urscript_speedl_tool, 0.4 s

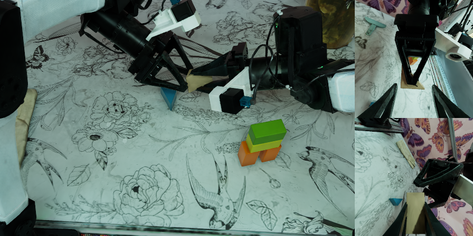R 40 519 406, -94 30 12, -21 -85 49, 29. L 12 514 409, 79 47 -40, -18 -44 -88, 67. Camera 689, 0 85 53, 100 0 0

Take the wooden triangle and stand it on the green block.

speedl(in_tool([0.000, -0.094, -0.089, 0.64, -0.63, 0.51]), a=5) # right
rq_move(207) # right
speedl(in_tool([-0.066, -0.059, -0.086, 0.27, -0.67, 0.15]), a=5) # left
rq_move(74) # left
